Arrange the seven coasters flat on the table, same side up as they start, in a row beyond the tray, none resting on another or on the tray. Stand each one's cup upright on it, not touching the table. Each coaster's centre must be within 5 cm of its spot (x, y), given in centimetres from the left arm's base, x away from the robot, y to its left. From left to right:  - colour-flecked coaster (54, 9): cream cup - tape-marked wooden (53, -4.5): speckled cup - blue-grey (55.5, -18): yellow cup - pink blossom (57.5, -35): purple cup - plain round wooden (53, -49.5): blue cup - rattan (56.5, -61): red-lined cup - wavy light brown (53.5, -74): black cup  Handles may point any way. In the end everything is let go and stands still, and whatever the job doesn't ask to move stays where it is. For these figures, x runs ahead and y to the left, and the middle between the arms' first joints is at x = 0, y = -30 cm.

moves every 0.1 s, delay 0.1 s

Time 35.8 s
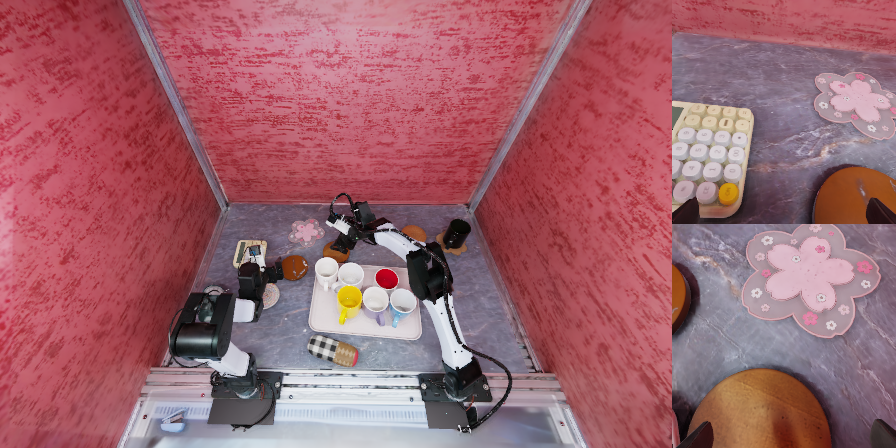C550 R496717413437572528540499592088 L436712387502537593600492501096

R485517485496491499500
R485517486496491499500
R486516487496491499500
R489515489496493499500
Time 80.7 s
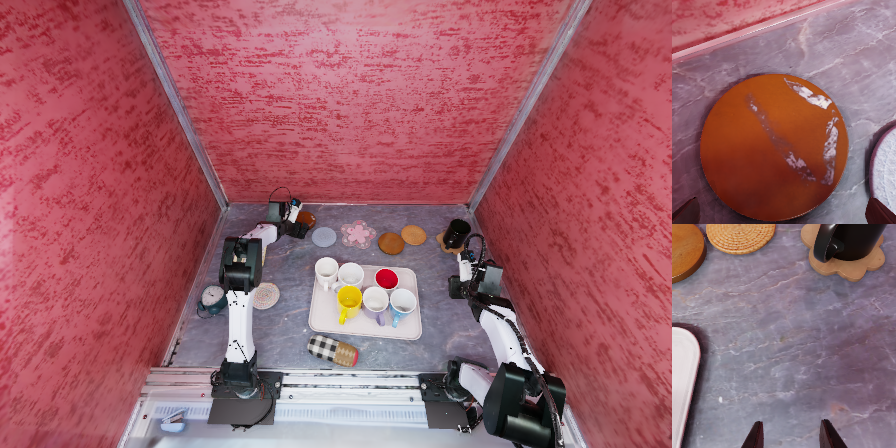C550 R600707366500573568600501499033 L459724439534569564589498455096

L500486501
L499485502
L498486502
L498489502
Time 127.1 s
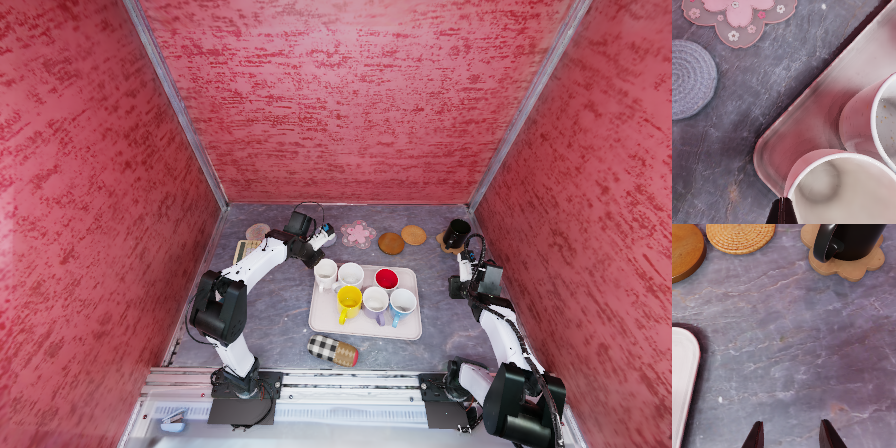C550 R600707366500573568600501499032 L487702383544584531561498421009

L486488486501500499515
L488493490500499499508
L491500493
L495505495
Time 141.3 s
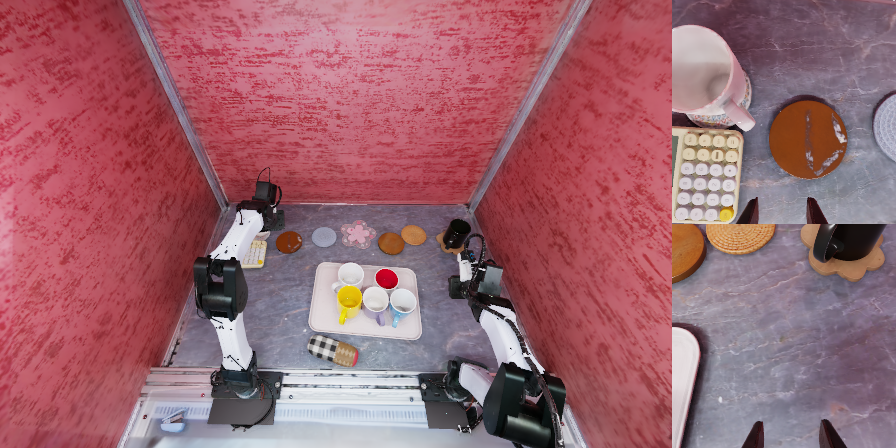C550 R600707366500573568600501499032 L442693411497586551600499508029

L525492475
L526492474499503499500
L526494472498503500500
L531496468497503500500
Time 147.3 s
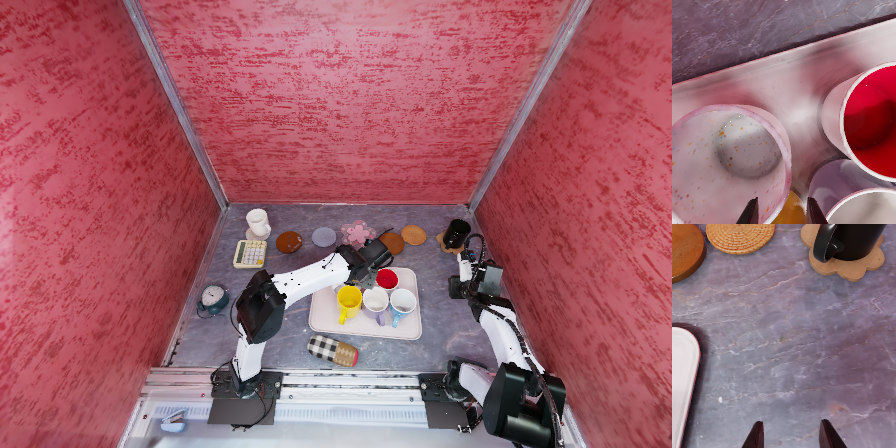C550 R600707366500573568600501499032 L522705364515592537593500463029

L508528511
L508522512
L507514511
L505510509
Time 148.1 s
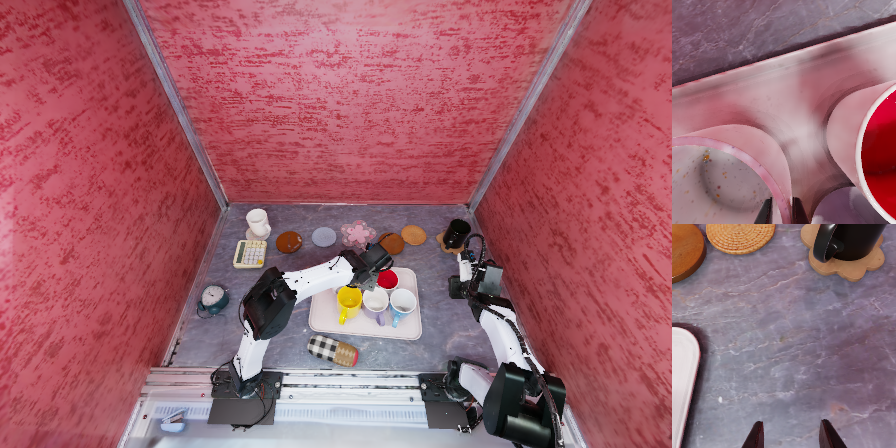C550 R600707366500573568600501499032 L523713367515591538593500463012

L504510501
L502511499
L502512499498501501493
L502512499498501501493
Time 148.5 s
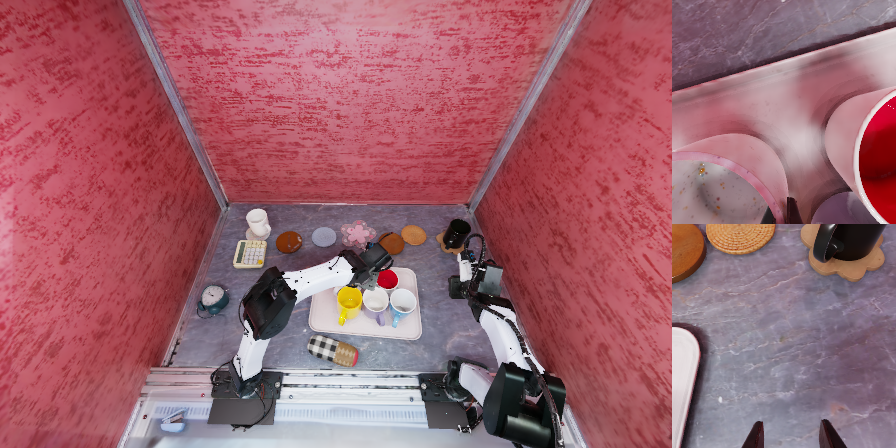C550 R600707366500573568600501499032 L524713368516591539593500463008

L501506499498501501493
L501500499
L501486499
L502471499
L501467498
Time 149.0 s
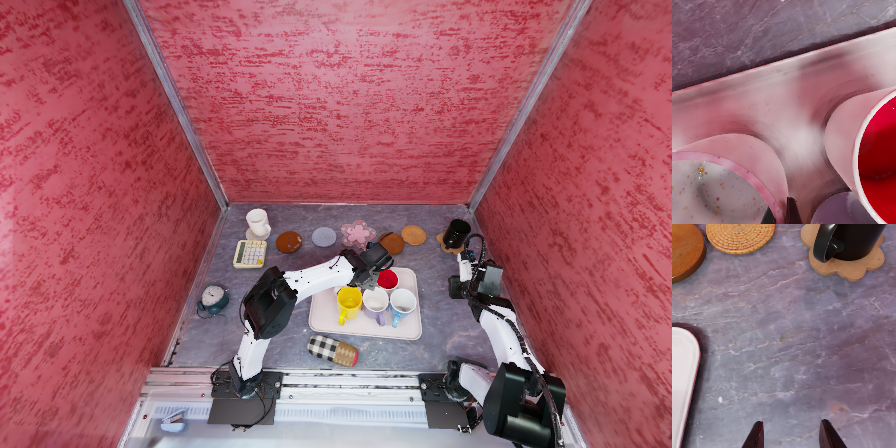C550 R600707366500573568600501499032 L524713368515591538593500463008

L500462500
L500466501
L500472502502501498494
L500476503503500498494
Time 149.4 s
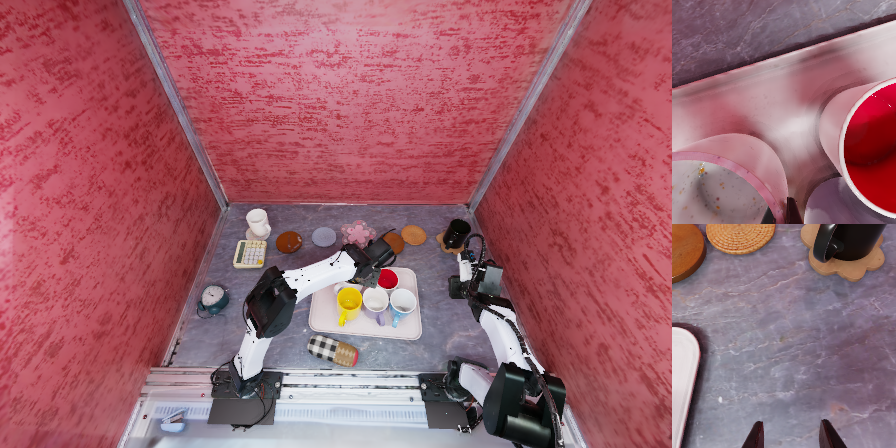C550 R600707366500573568600501499032 L524709367514593534593500462008

L500477503503500498494
L501477504504500497494
L501476504504500497494
L501478504504500497494
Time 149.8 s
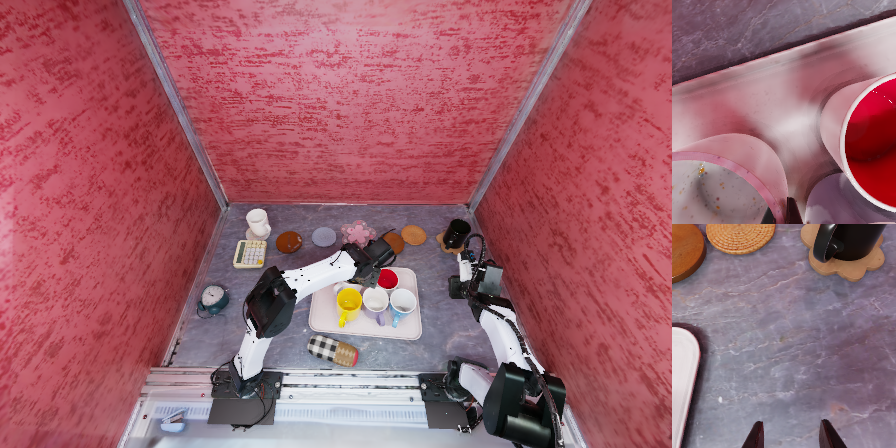C550 R600707366500573568600501499032 L524708366513593533593500462008

L501480504504500497494
L501483504504500497494
L501486503503500498494
L500488503503500498494
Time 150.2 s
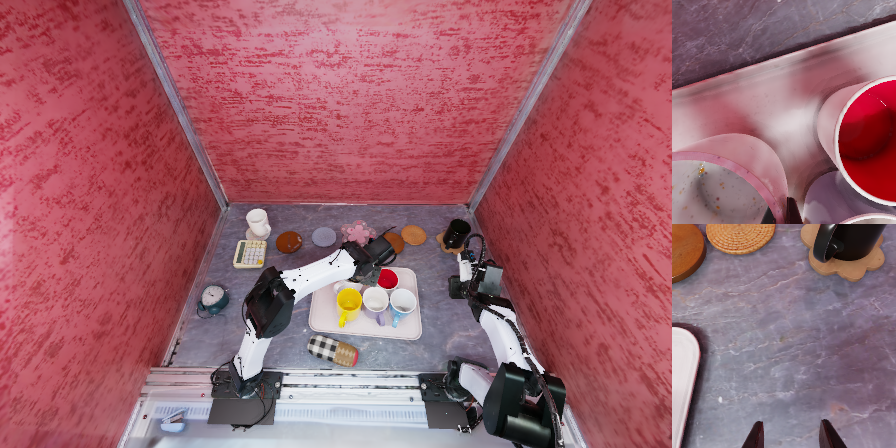C550 R600707366500573568600501499032 L524706367514593534592500462008

L500492503
L500498503
L500501503
L500503503
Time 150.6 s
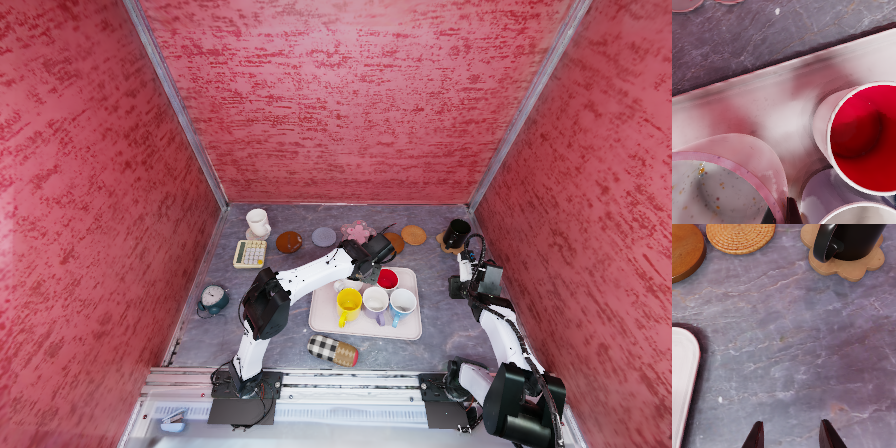C550 R600707366500573568600501499032 L524703367516592536592499462008

L500503503
L500503502
L500503502
L500503502
L500503501
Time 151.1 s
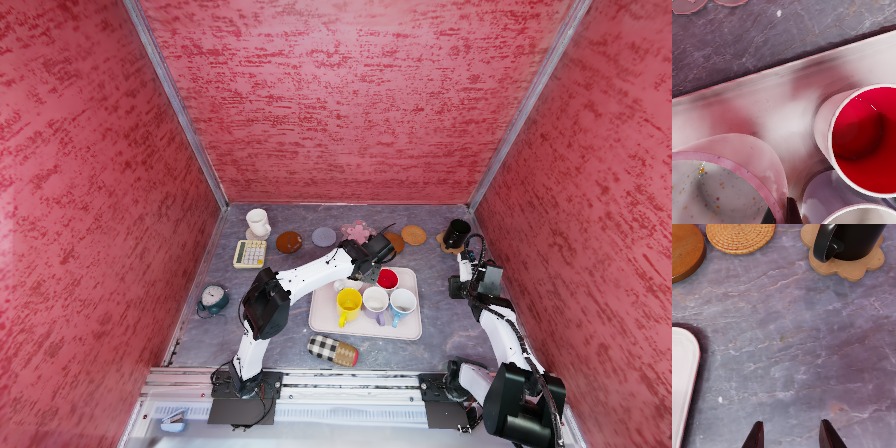C550 R600707366500573568600501499032 L524702367516592536592499462008

L500503500
L500504500
L500504499
L500504499
L500504499
L493504504
L487504509499499501494
L476503518499497501494
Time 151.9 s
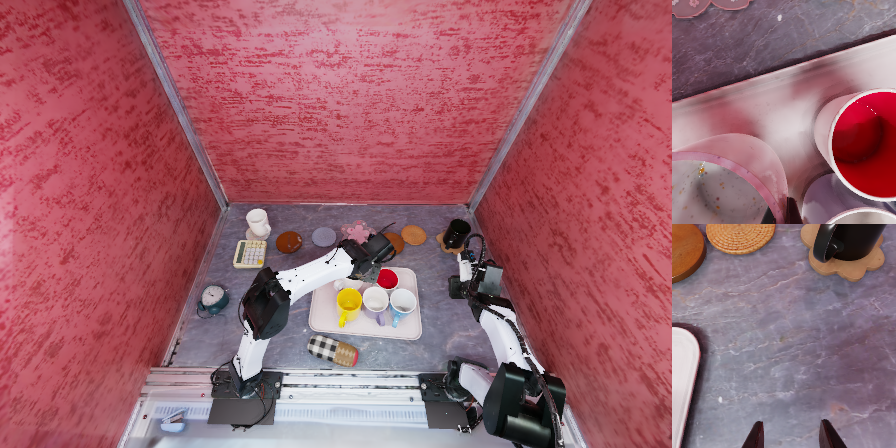C550 R600707366500573568600501499032 L524703368516591537593499462008

L469501523499496500494
L469499523
L469496522500498498494
L472492521500499497494
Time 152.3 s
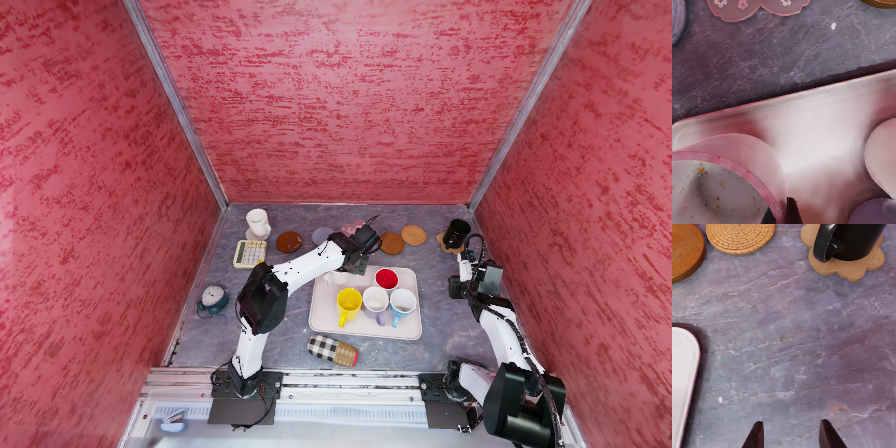C550 R600707366500573568600501499032 L513706377510592537595502468008

L474488521500500496494
L474487522500500496494
L473488523500500496494
L474488522501500496494
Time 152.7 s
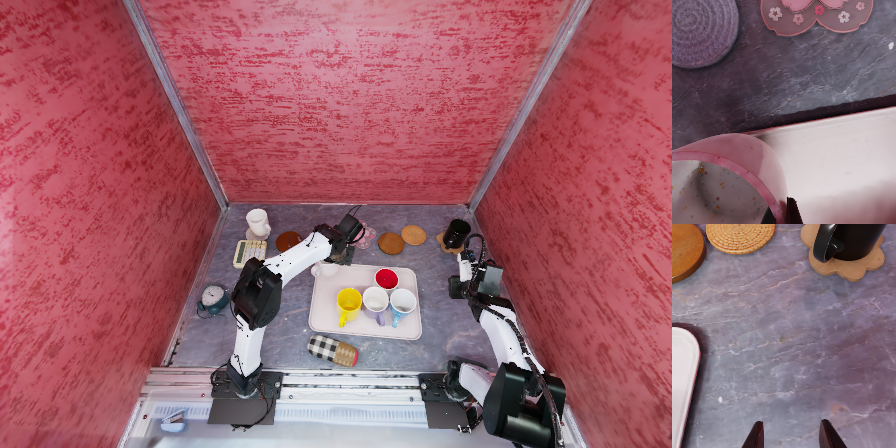C550 R600707366500573568600501499032 L501706386508592537596503473008

L475488523501500496494
L476488525501500495494
L477488526501500495494
L477488528501500495494
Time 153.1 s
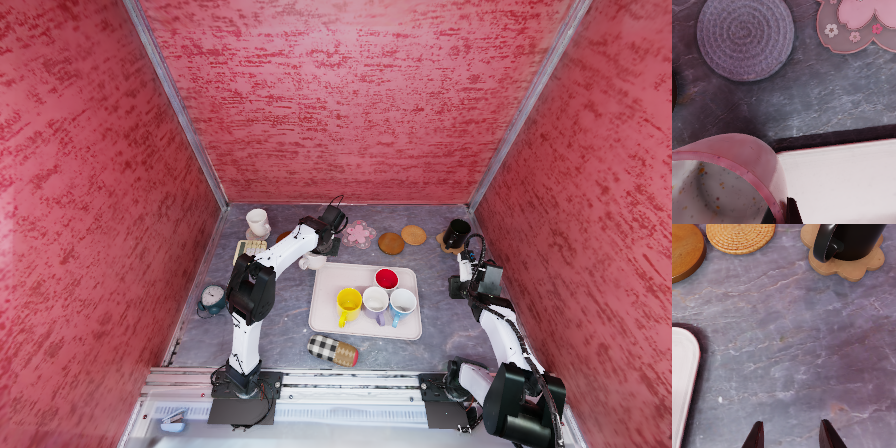C550 R600707366500573568600501499032 L489705394506593537597502477008

L477492529501500496494
L478498527499500497494
L477504526498500497494
L477506525497500497494
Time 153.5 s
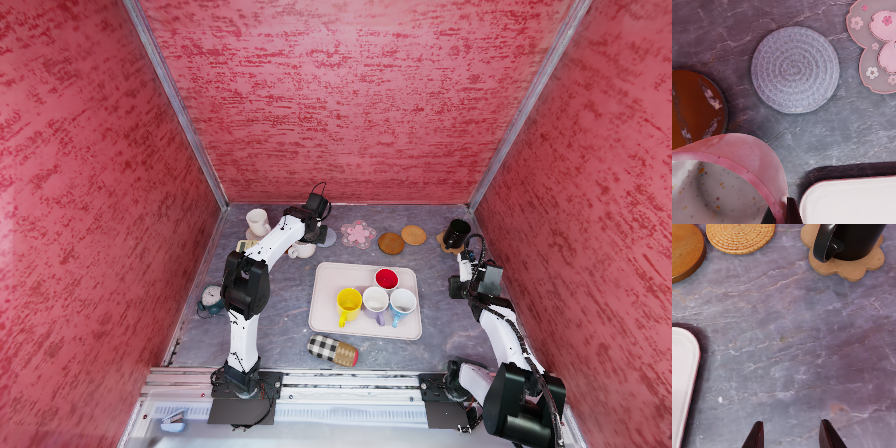C550 R600707366500573568600501499032 L478702404506591541598501482008

L477504524497500497494
L476502526497500497494
L476501526498500497494
L477502525498500497494
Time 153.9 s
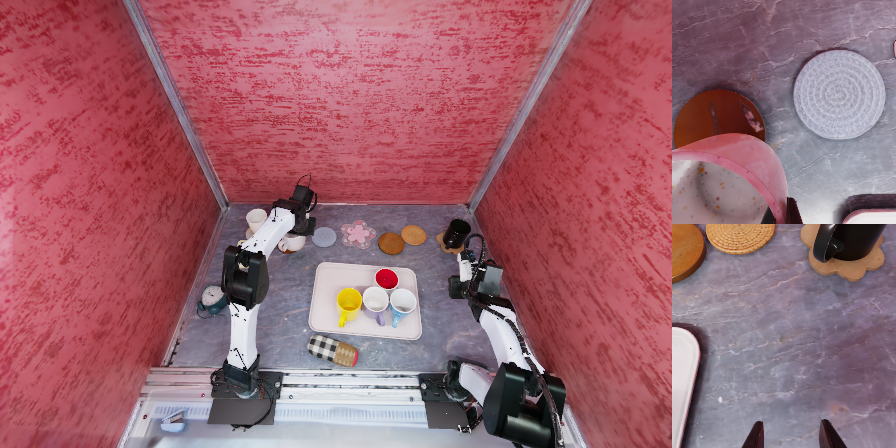C550 R600707366500573568600501499032 L468702414504591541599501487008

L481509520497501497494
L486515516497501497494
L496521508497502497494
L504524503497503496494
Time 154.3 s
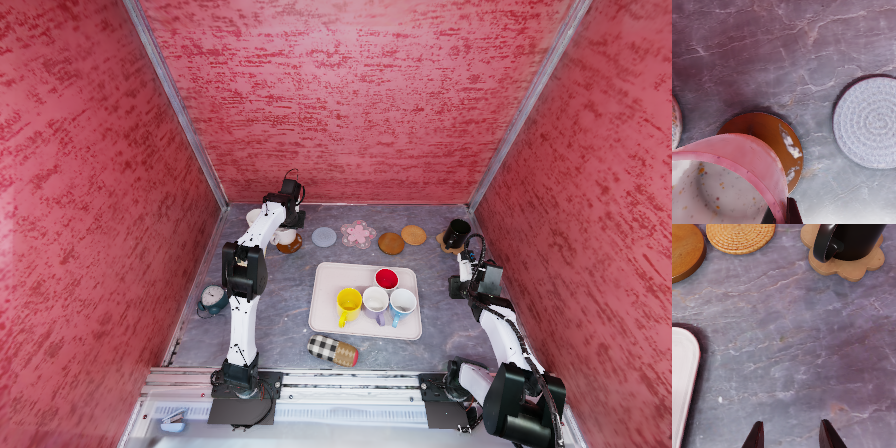C550 R600707366500573568600501499032 L458704421502591541599502490008

L510523502498504496494
L511524502499503496494
L510519503500503496494
L510514503500503496494
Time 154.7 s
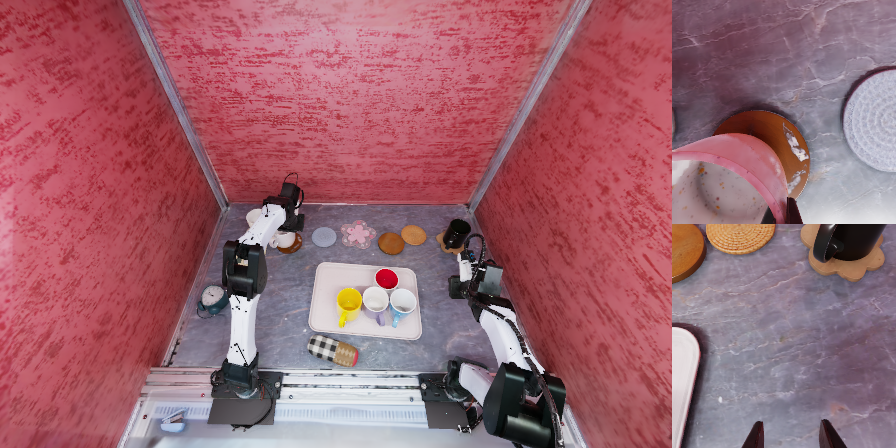C550 R600707366500573568600501499032 L457709420502592539599502489008

L510508504500502496494
L510506504500502496494
L510505503500502496523
L509504503500502496523
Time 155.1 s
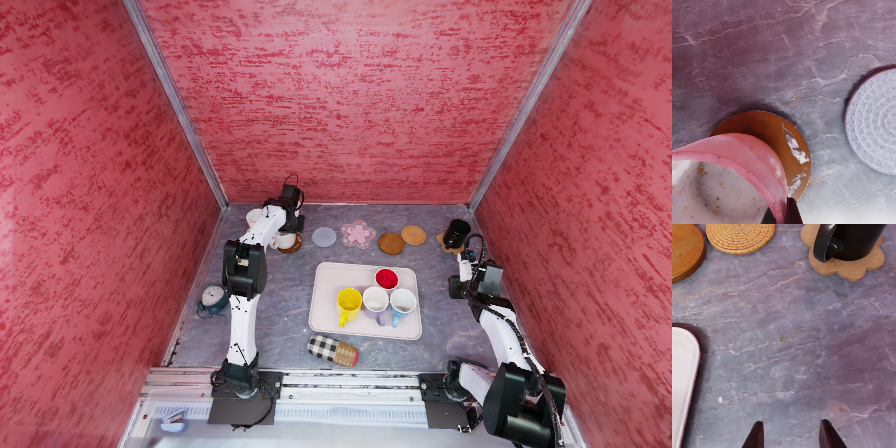C550 R600707366500573568600501499032 L457710421502592539599502489010

L509504502499502496518
L507506498498502497500
L507501496496502497500
L506497494496501497500
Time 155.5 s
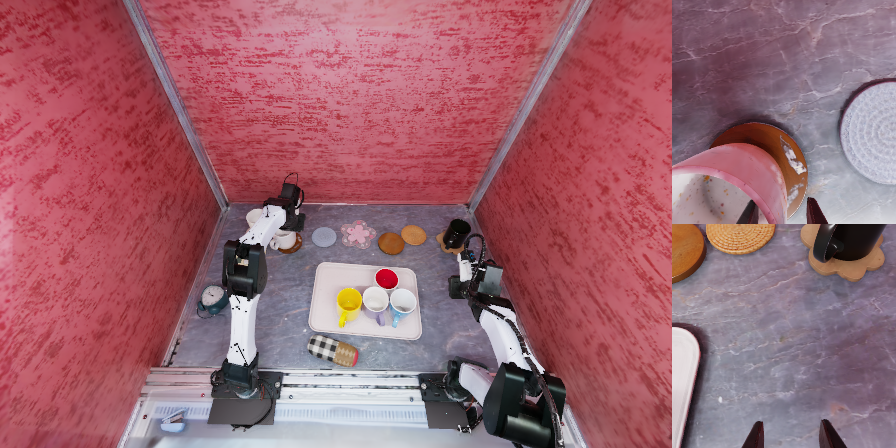C550 R600707366500573568600501499032 L458709423504590543599501489029

L506483488495501498500
L505476479493501498500
L504477474492501498500
L503481472492501498500
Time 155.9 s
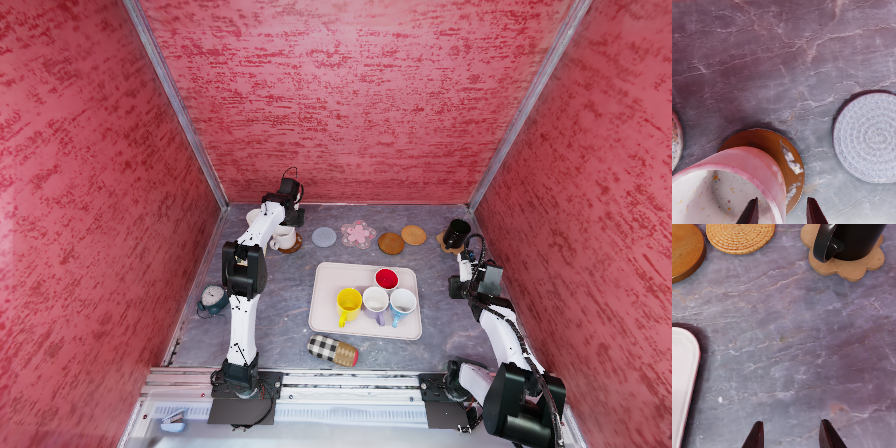C550 R600707366500573568600501499032 L458702424504589545599501489029

L503488475493501498500
L504491480494501498500
L504493484495501498500
L505495486496501498500
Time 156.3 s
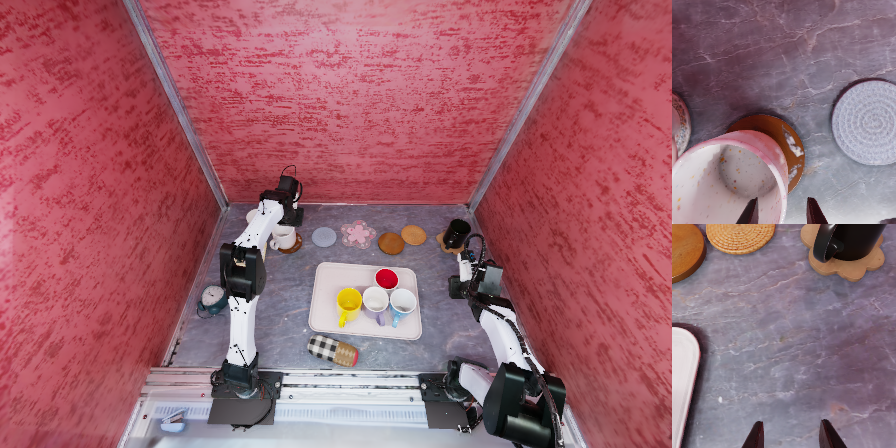C550 R600707366500573568600501499032 L458699421504591542599501489029

L505495487496501498500
L505495487496501498500
L503495489497500498500
L503495492
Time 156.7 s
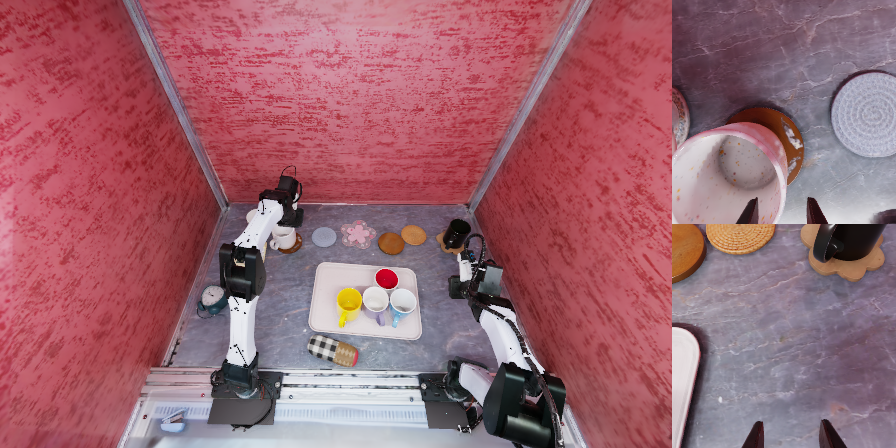C550 R600707366500573568600501499032 L458699419504592540599501488029

L503496496
L502500498
L502503499
L501504500
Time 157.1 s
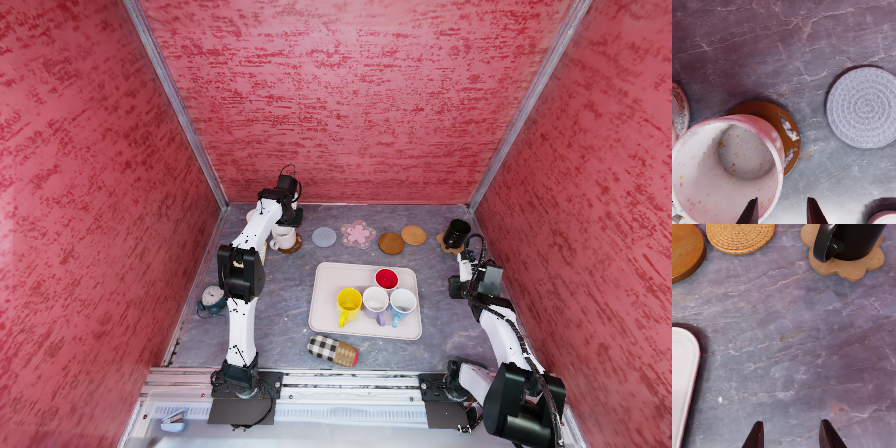C550 R600707366500573568600501499032 L458697417505592539599499488029

L501503500
L500503501
L500503501
L500503501
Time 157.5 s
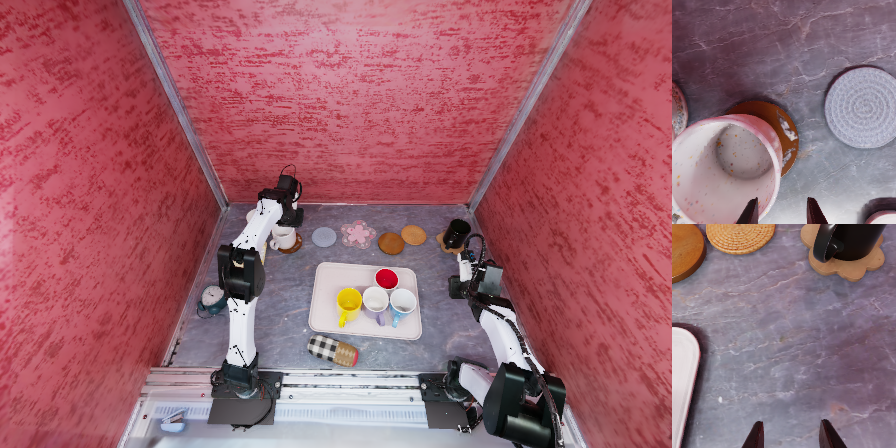C550 R600707366500573568600501499032 L459697417506592539599499488029

L500503501
L500503501
L500503501
L500503501
L500503500
L500503501
L500503501
L499503500
L500503500
L504503493500503500500
L509503486501505500500
L516501474502509499500
L522489469506513498500
L526480469509515498500
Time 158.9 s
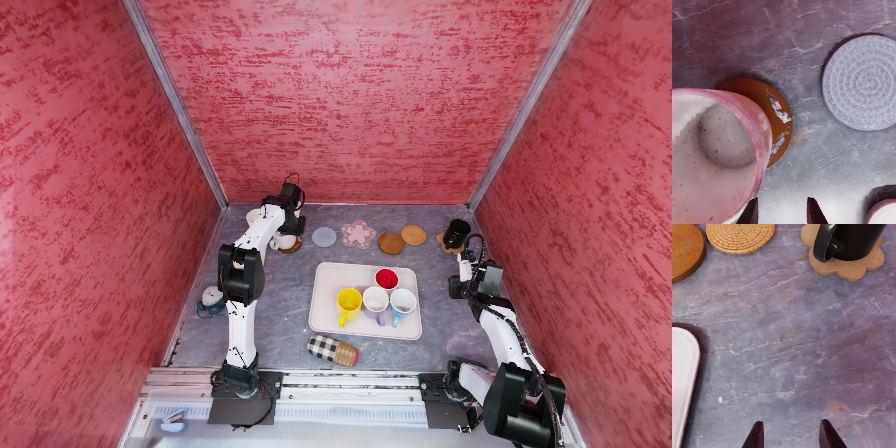C550 R600707366500573568600501499032 L461704410506594534599499485029

L527478471511516497500
L527483471510516497500
L526489469508516497500
L519490479507512498500
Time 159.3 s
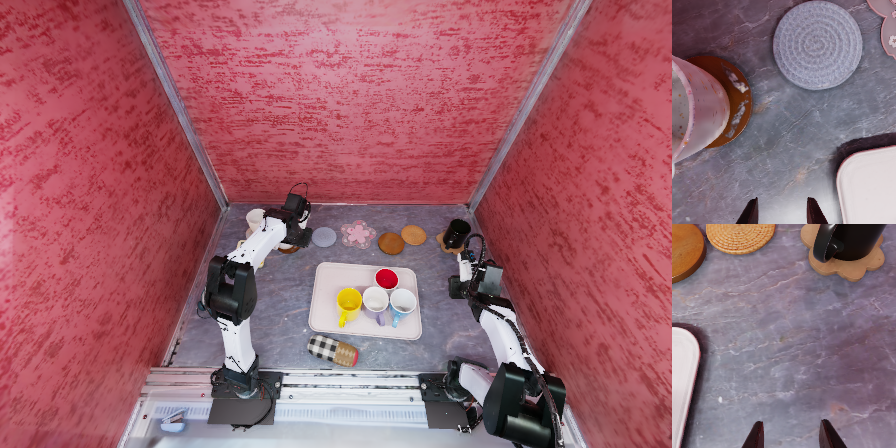C550 R600707366500573568600501499032 L469701398513592537595498470029

L520489478507512498500
L521489476507513497500
L524491468507515497500
L520490476506513497500
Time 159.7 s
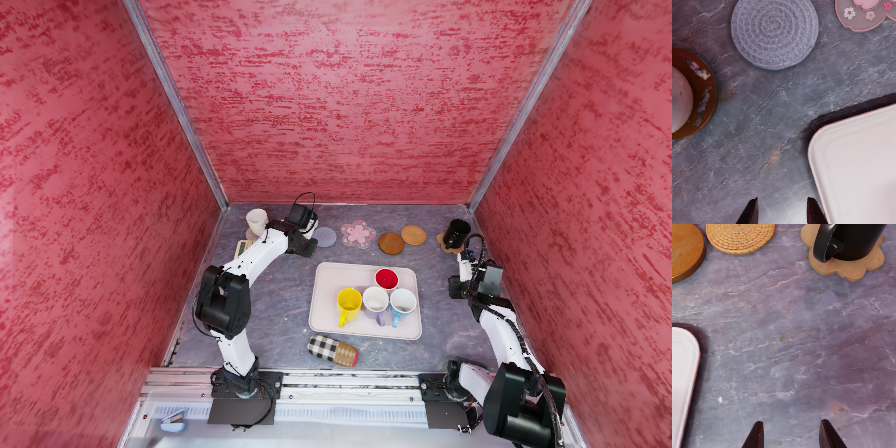C550 R600707366500573568600501499032 L476701389519591538591498459029

L520490476506513497500
L521491475506513497500
L524494466506515497500
L520492474505512497500
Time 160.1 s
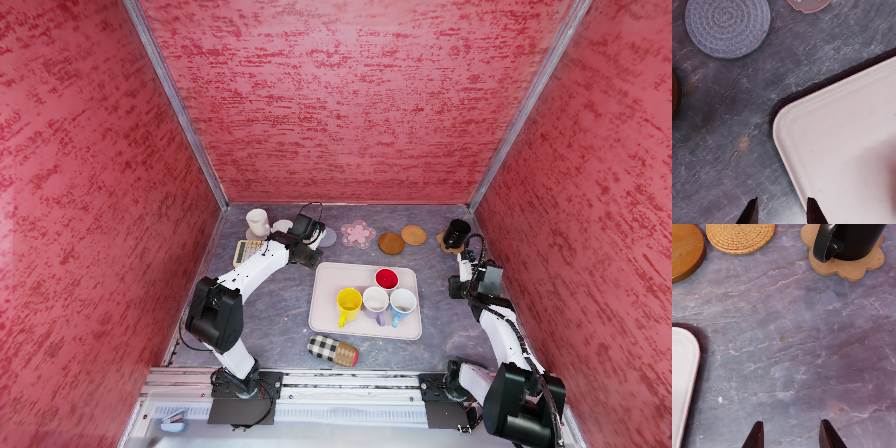C550 R600707366500573568600501499032 L482701379525589538586498448029

L520491475506512497500
L521492474506512497500
L523495466506514497500
L519494474505512497500
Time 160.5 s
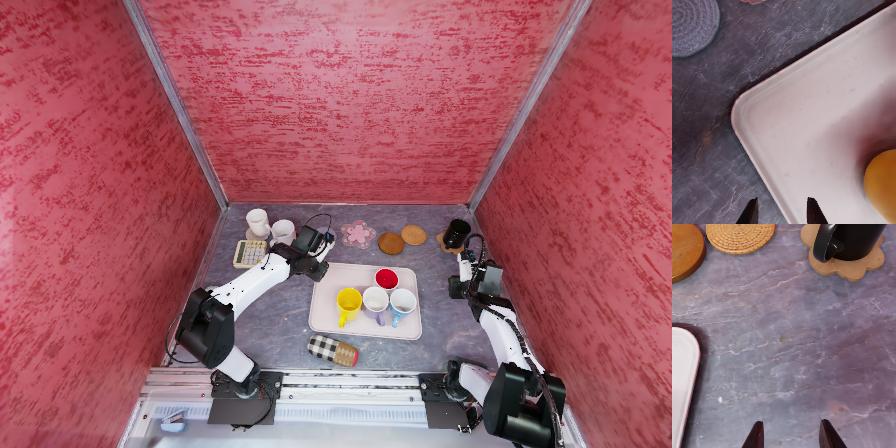C550 R600707366500573568600501499032 L489701369531588537579498438029

L517493478505511496500
L516494481505510496500
L516495479504510497500
L516494480504509497500
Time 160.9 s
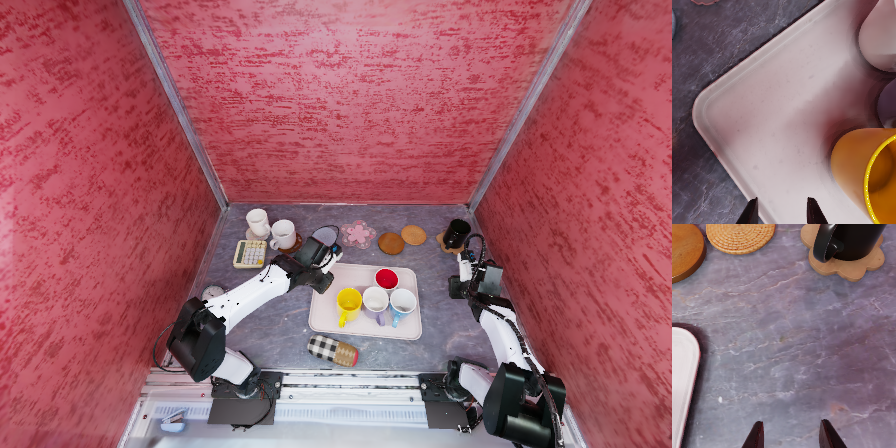C550 R600707366500573568600501499032 L494701360536586535572498430029

L513493485504508497500
L509494488503506497500
L507495491503505497500
L506495492503505497500
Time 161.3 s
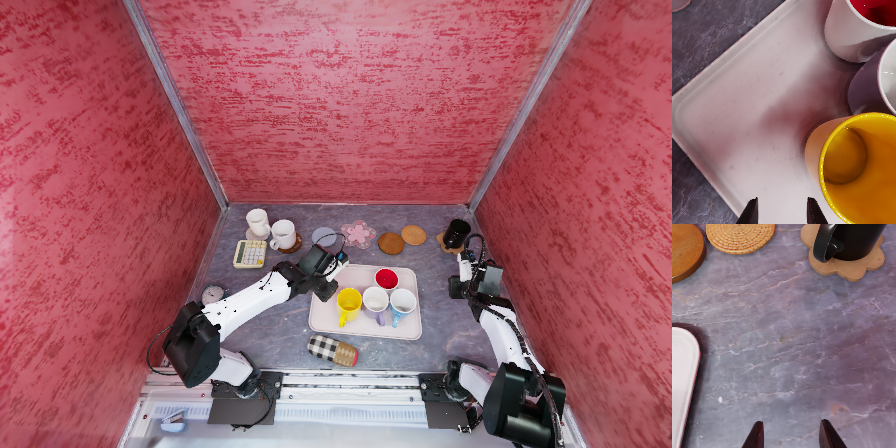C550 R600707366500573568600501499032 L498701355540585533567498425029

L506495492503505498500
L507494492503505498500
L507494492503505498500
L505495494503504498500
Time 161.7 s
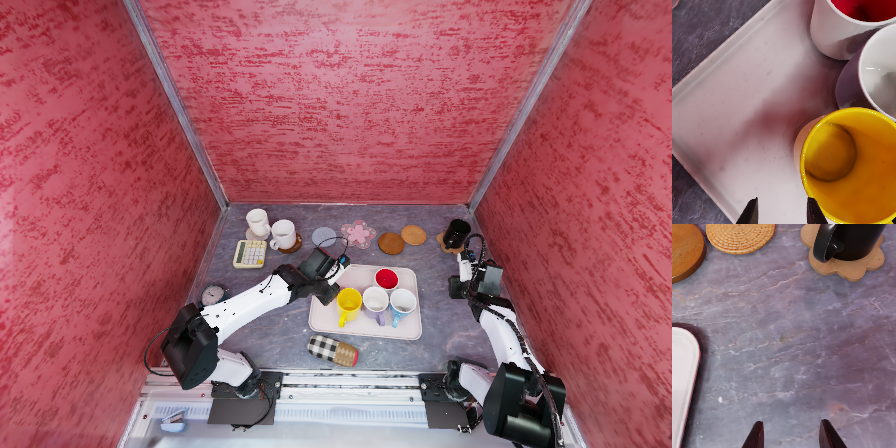C550 R600707366500573568600501499032 L500701352541585532564498423029

L502495496502503498500
L501495498502502498500
L501495499502502498500
L501495499502502498500
L501495499502502498500
L501495499502502498500
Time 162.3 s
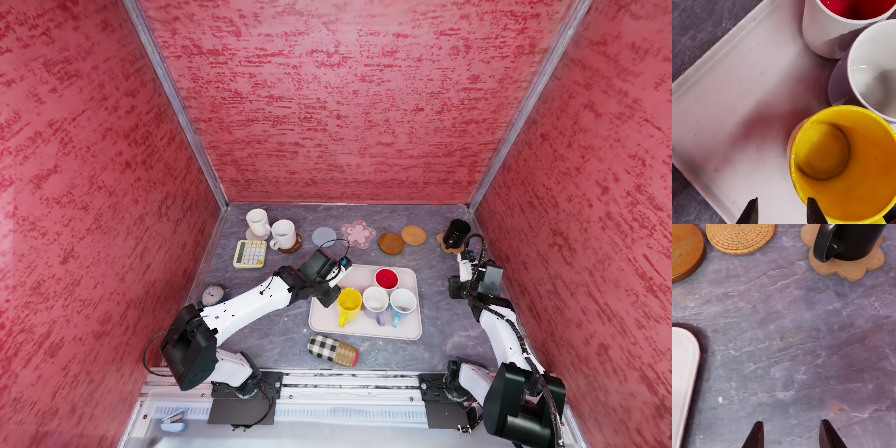C550 R600707366500573568600501499032 L501701351542585532563498422029

L501495500502502498500
L501497500
hold
hold
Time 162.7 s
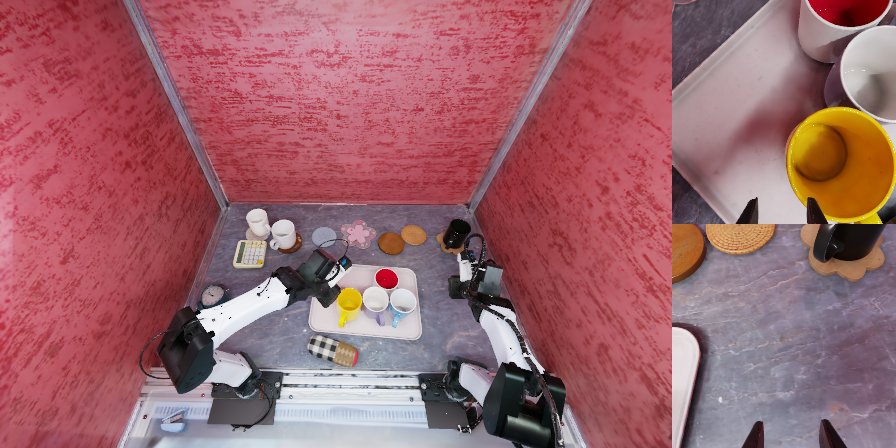C550 R600707366500573568600501499032 L501700351544584533562498421029

hold
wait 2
L502505502
L505509503
L510518506
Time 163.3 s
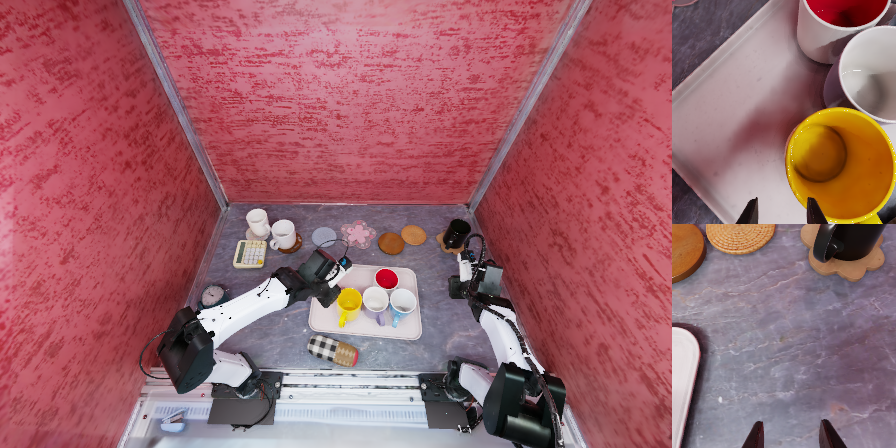C550 R600707366500573568600501499032 L501700351545583533561498421029

L514527509
L514533509
L513532509
L511524509
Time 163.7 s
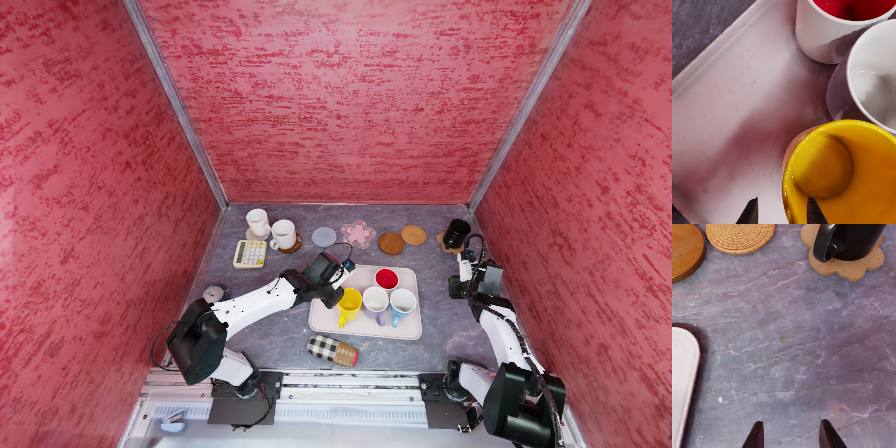C550 R600707366500573568600501499032 L504707353544584532560498420029

L511518509
L507513507
L504511504
L501509502499497501483
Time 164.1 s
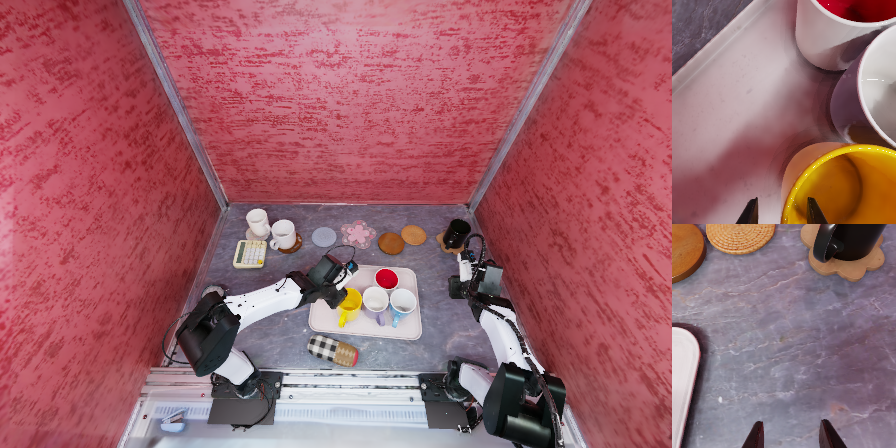C550 R600707366500573568600501499032 L507711355546583533560498420029

L500509501499497502483
L499510500499497502486
L498511500498497503495
L497512501498498503500
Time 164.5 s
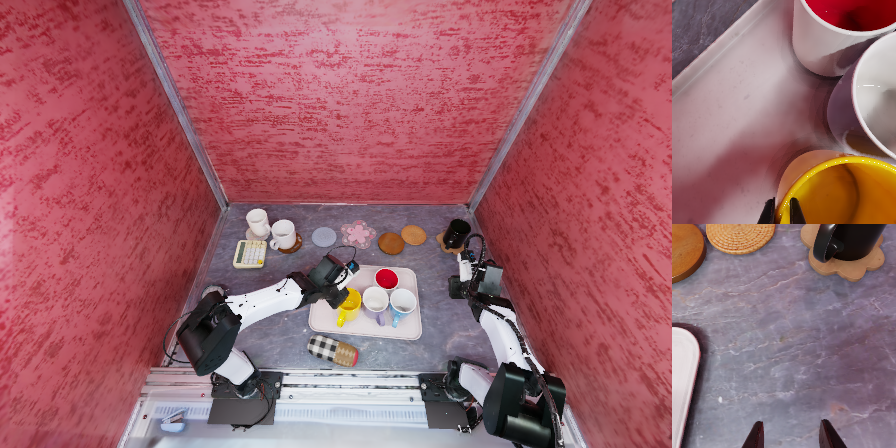C550 R600707366500573568600501499032 L508711355547582533560498420010

L496512500498498503500
L497512500498498503491
L496513499498499503491
L496507499498499503492
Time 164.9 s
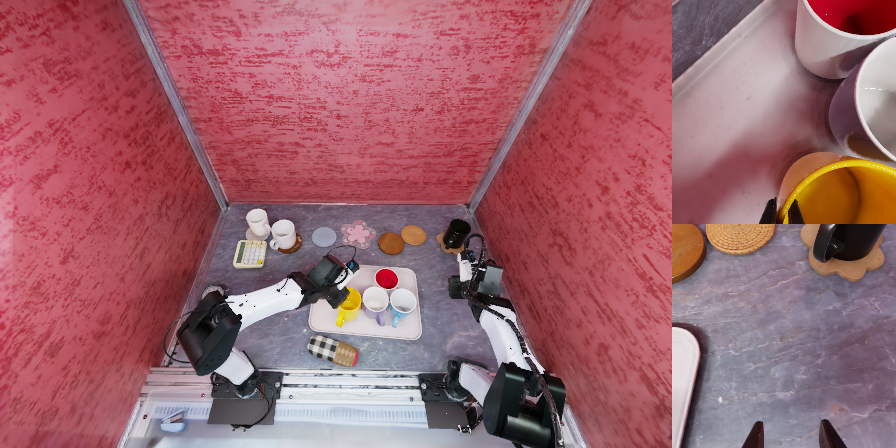C550 R600707366500573568600501499032 L508711355547581534561498421009

L496501499498499503492
L496487499498499503492
L496473498498499503492
L497468499498499503492
L501463501
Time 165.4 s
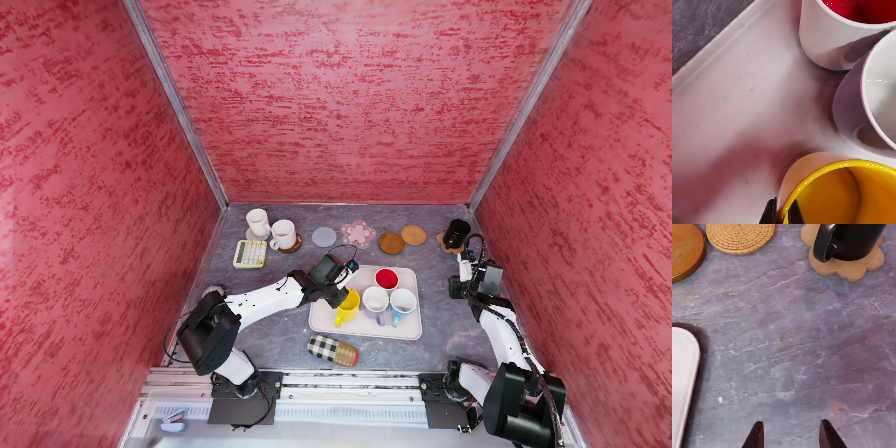C550 R600707366500573568600501499032 L506710355543585532562499421009

L505467503502500497492
L506472503503500496492
L506475503504501495492
L507475504504501494492
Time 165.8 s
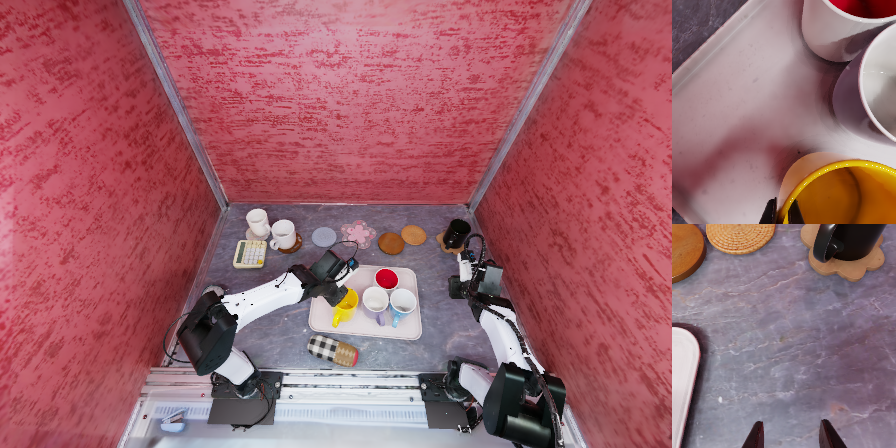C550 R600707366500573568600501499032 L505708354539587530562499422009

L509474506505501493492
L509473506505501493492
L509474505505501493492
L508478504504501494492
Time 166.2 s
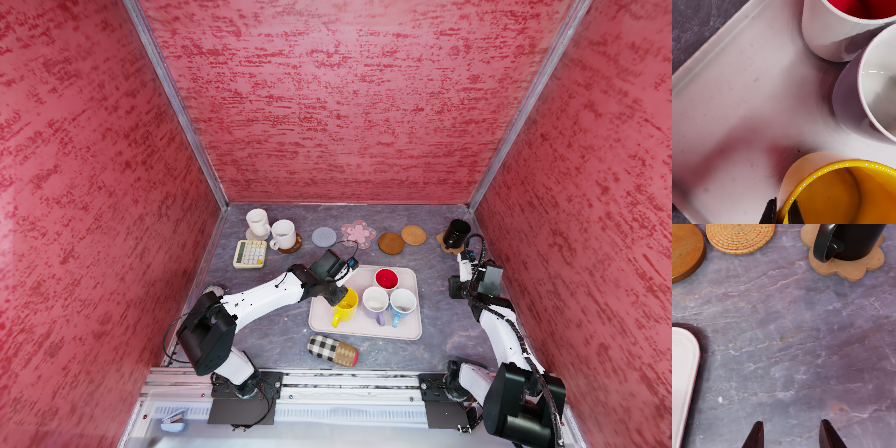C550 R600707366500573568600501499032 L505706354540586531562499422009

L505487502502501496492
L504496500
L502502500
L501502500
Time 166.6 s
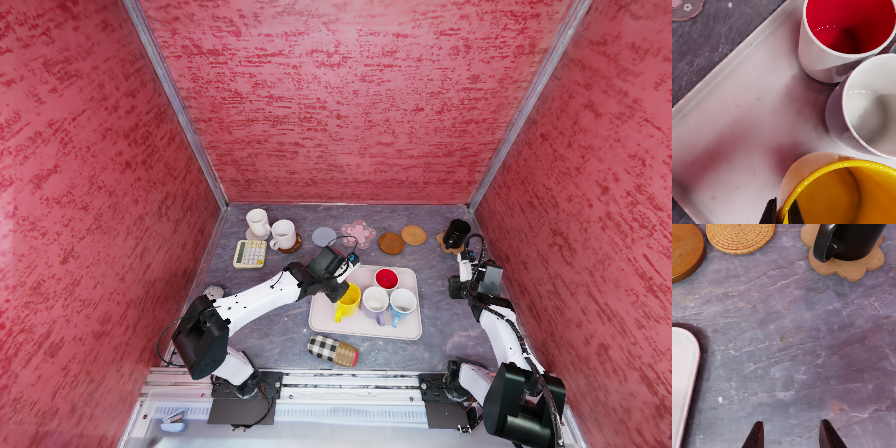C550 R600707366500573568600501499032 L507701355544584533562499421009

L501502500
L500502501
L500502501
L500502501
L500502501
hold
L501502500
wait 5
